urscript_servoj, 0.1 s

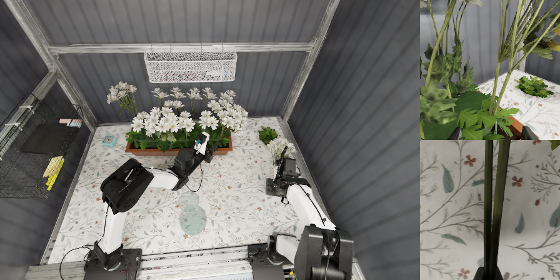R joints -11 66 35 -36 1 0, 246 -348 69, 38 -8 -92, -18 -98 1, 4. L joints -43 121 62 61 -4 1, 433 -77 177, 78 -62 2, -62 -78 -1, 45. Camera -123 -39 880, 63 -3 -78, -3 -100 2
servoj([-0.1925, 1.1536, 0.6138, -0.6209, 0.0232, -0.0024]) # right
rq_move(243) # right
servoj([-0.7477, 2.1149, 1.0908, 1.0567, -0.0723, 0.0141]) # left
rq_move(129) # left

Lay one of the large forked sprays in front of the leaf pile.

servoj([-0.2679, 1.3625, 0.6542, -0.6128, 0.0050, -0.0161]) # right
rq_move(245) # right
servoj([-0.7488, 2.1186, 1.0923, 1.0504, -0.0713, 0.0107]) # left
rq_move(128) # left
